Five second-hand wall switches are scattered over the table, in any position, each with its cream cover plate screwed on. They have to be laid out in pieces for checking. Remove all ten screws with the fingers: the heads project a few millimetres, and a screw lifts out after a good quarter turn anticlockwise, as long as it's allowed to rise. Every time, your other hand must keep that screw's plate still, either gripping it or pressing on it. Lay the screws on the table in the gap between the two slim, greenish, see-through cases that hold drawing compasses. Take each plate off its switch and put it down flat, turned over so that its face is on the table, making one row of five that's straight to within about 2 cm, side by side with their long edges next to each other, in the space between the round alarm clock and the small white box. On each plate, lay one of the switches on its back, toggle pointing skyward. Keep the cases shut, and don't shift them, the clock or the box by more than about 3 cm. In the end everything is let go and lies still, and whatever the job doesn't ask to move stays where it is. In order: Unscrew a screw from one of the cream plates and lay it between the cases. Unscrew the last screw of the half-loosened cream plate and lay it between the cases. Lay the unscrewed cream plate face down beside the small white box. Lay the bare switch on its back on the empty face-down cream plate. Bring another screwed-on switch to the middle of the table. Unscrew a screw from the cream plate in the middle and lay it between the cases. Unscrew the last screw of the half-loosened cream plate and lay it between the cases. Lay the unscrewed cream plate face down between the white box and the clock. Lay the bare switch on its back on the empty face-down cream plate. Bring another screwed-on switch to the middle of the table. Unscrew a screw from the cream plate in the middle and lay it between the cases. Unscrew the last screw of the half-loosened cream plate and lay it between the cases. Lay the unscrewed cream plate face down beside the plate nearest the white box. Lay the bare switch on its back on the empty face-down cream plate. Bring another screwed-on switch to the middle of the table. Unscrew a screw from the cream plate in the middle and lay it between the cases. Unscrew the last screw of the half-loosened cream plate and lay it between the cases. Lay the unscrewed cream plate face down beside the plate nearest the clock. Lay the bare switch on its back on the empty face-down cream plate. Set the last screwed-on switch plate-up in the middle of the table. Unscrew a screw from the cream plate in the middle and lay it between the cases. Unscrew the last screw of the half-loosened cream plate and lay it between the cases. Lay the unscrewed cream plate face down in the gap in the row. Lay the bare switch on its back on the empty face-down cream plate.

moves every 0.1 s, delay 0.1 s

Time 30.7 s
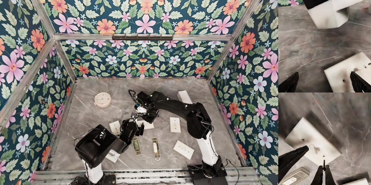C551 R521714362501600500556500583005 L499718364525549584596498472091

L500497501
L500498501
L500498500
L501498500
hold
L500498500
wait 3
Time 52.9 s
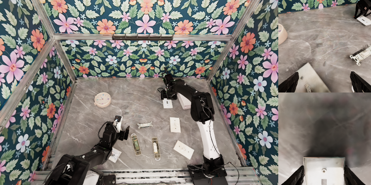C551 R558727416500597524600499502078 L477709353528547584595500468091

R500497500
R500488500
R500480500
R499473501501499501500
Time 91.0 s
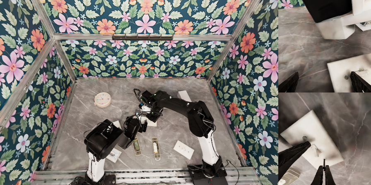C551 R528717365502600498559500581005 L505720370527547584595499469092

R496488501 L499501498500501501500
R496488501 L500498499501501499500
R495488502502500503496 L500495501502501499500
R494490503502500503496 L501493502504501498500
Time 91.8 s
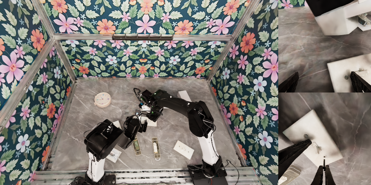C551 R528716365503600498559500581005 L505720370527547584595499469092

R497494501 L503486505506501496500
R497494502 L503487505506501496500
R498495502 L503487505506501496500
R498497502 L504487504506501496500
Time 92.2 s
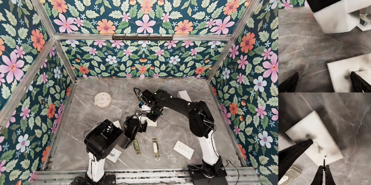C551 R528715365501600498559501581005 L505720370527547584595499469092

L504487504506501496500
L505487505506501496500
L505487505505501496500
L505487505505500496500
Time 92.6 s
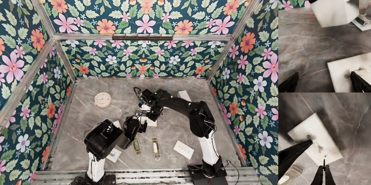C551 R527714365500600499559501581005 L505720370528546584595500469092

L505488505504500496500
L504490504504500496500
L503492503502500497500
L502495502
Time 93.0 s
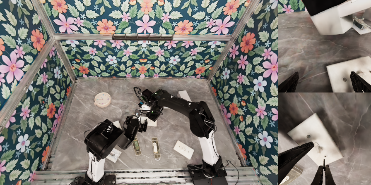C551 R527714365500600499559501581005 L505718371529542586595499468092

L501498501
L502498501
L501498501
L501498501
L501498501
L501498501
L501498501
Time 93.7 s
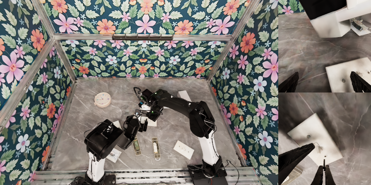C551 R527714365500600499559501581005 L506718371530542586595498468092

L500498501
hold
hold
hold
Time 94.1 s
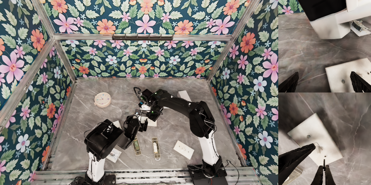C551 R527714365500600499559501581005 L506718371530542586595498468092

hold
L500498501
L500498501
L500498501
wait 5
R500491496504504502496
R499483493508509505496
R504473482509511507496
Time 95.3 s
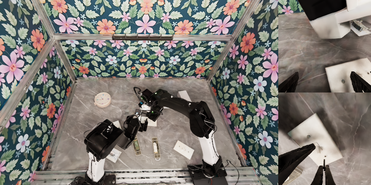C551 R527713364499600500560500580005 L506717371530542586595498468092

R506466475510512507496
R508466473510513507496
R511479470510514506496 L500496500
R516493466508514505496 L500493500500501501500
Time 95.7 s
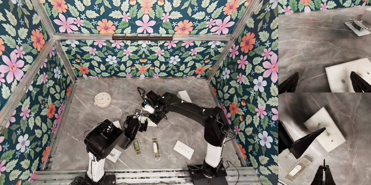C551 R529701355491599510567499574005 L506717371530542586595498468092

R519501463508514505496 L500491500
R512502477507512504496 L500495500498501502500
R498501479508512505496 L500499499494503505500
R485501478509513506496 L500502497490505508500
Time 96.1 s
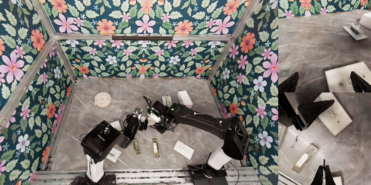C551 R534701344488598516572498569005 L506713372530541586595497468092

R482505468509513506496 L499502496487506511500
R489503479507512505496 L499505495489505509500
R486507486508514506496 L499511493487506511500
R480512489509516506496 L498515490484507512500
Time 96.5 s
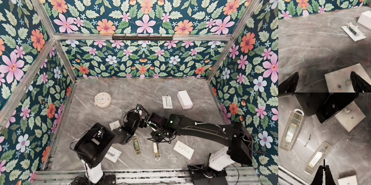C551 R528701333484596523577497564005 L507709373532549581593500464092

R474518482510516506496 L499512491483508513500
R477530485510516507496 L500506492483509513500
R485542494511518507496 L501507490482510514500
R492544501511518506496 L500511488482509514500
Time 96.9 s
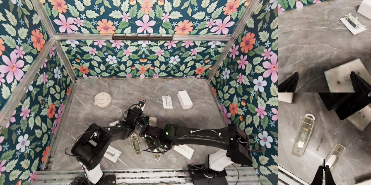C551 R521708325481593531582497556005 L508708374532561572590503457092

R492540505512519508496 L500513485480510516460
R491535508514519511496 L501514484478511517460
R495529509512516510496 L502514484476512518460
R497524510509512507496 L502520482474513520470
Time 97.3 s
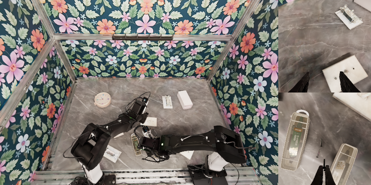C551 R520718324482590540589497546005 L511704374531571563586506450048

R497513510507508505496 L500529478471513522480
R498508508505506504496 L498533475470513522494
R502506506504504502496 L499532473470513522500
R505507505504504500496 L499530472470513521500
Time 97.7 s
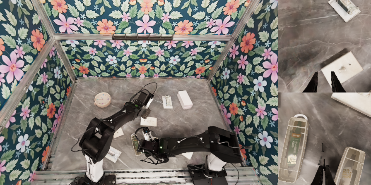C551 R517721325478587545591501541005 L514704375524587543579508439022

R507508504503503499496 L497530472470514521500
R507508504503503498496 L497532471470514521500
R506507503502503498514 L494534470471514521500
R504505502502502499512 L492534469473513520500
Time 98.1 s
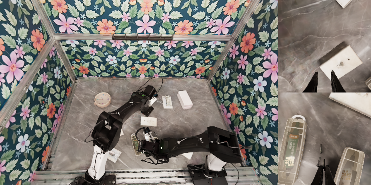C551 R519723326480586547592500539006 L516707376514596523571506430022

R502493502502501500509 L490534469478509515500
R501481501503499501500 L490532472483507511500
R505475514506497504500 L492526475487504508500
R510469526510495506500 L495521480490503506500
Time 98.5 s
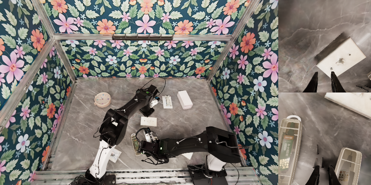C551 R520722327480585549592499539016 L515711373507599512566504425022

R510473526510495506500 L496521482491503506500
R510477532511494506500 L496521482491503506500
R507481534512493507500 L496521482491503506500
R508483537513492508500 L496521482491503505500
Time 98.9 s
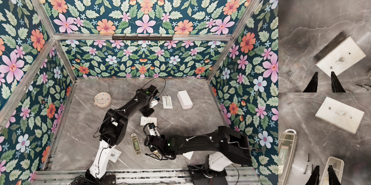C551 R525717335476579556592500540016 L515711372507599512566504425022

R506481540513491509500 L497519484492502505500
R502480539514490510500 L497512489494501503500
R499479538514489511500 L498505494497500502500
R497479537514488511540 L499500498
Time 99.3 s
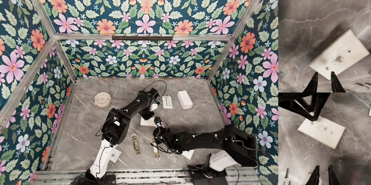C551 R532717347472572564591498541016 L514717368503600504564502424022

R496478537514487512540
R493478535514487512540
R491480533515486512537 L500498501
R488483530515486511528
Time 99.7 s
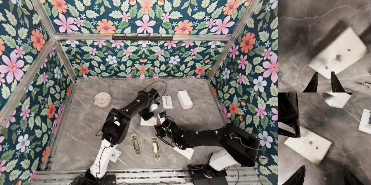C551 R537715359465563569589500545073 L514717368502600503564501423022

R489486527514487510509
R487484520512488509500
R485483516512489509500
R483485514513489509500
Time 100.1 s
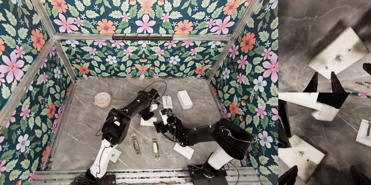C551 R538716366458555572587501550091 L514717368502600503564501423022

R485490514512490509500
R487491513511491508500
R487486512512491508500
R486484510510492507500
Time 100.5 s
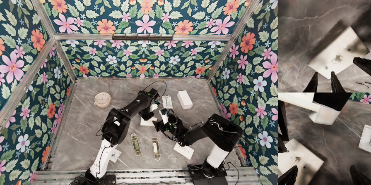C551 R537718371452547574584501554091 L514717368502600503564501423022

R486487508508493506500
R487490508506494505500
R488491507505495504500
R489489507505495504500
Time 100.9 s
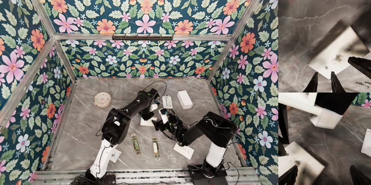C551 R536719372450545574583501555091 L514717368502600503564501423022

R488485507505495504500
R489484506505495504500
R490486506505496503500
R490487505505496503500
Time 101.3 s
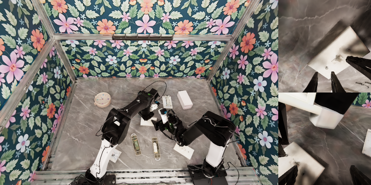C551 R535718372449544574583501556091 L514717368502600503564501423022

R492488504504496503500
R494493503502497502500
R497497501
hold
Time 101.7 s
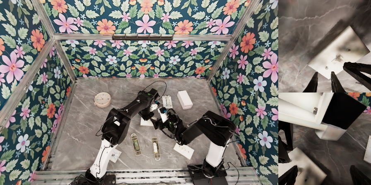C551 R533716373446540574581501558091 L514717368502600503564501423022

hold
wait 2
R503504500499501499500 L500502498
R506507501498502498500 L499505495499500500500
R507512499496502496500 L499509494498500501500
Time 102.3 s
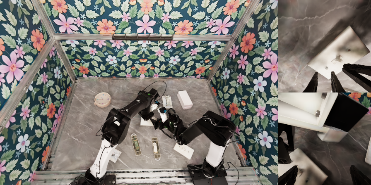C551 R533715373445539574581502559091 L514717368502600503564501423022

R508517497494502495500 L499511495498500501500
R508521494492501493500 L500512496498500501500
R508523493492501493500 L499515496497500502500
R509523492492501492500 L498517496496500502500
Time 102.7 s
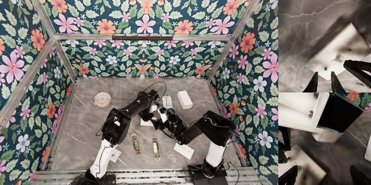C551 R534718373447544573581501558091 L513719367501600502564501423022

R509522492492501492500 L498519496496500503500
R508519493493501494500 L498519496496500503500
R506514495495501495500 L498519496496500503500
R507514495495501495500 L499517496496500502500
